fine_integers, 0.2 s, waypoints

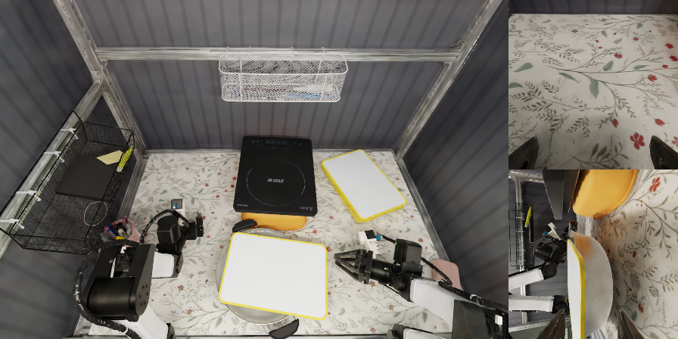R 230 -190 90, 38 89 -26, -4 -27 -96, 41. L 404 311 46, 88 0 -47, 0 -100 1, 92. Camera -43 62 878, 62 0 -78, 0 -100 -1
23007,-19028,9009,-18206,3088,-3297,4061,40356,31112,4578,26912,126,16065,9200

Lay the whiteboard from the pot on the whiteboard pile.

21483,-18364,10029,-17295,3198,-2199,3994,40357,31112,4579,26912,126,16066,9200
